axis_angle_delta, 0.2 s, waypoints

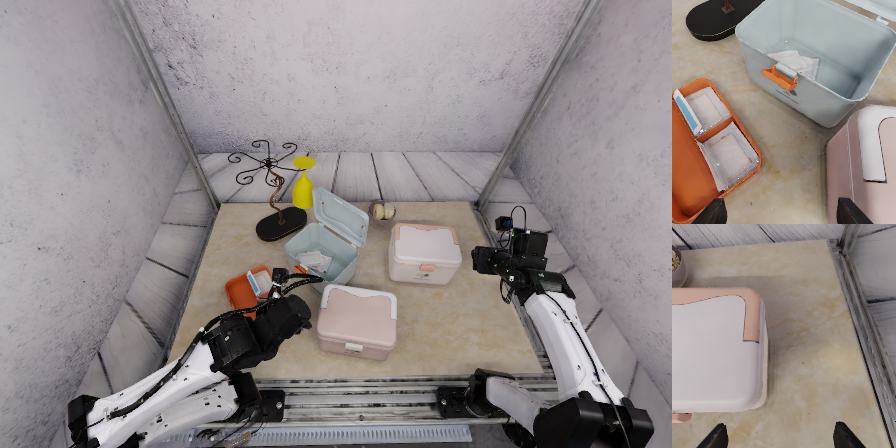R 326 -358 241, 75 -10 -66, -12 -99 1, 61. L 195 189 223, 76 -8 -65, -9 -100 2, 60. Camera -121 75 900, 65 -2 -76, -2 -100 1

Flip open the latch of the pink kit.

right position: 0.4 0.6 0.4; rotation: 0.16 -0.14 0.98 3.1; gripper: 6.2
left position: -2.3 -1.8 -0.5; rotation: 0.52 -0.17 0.84 2.2
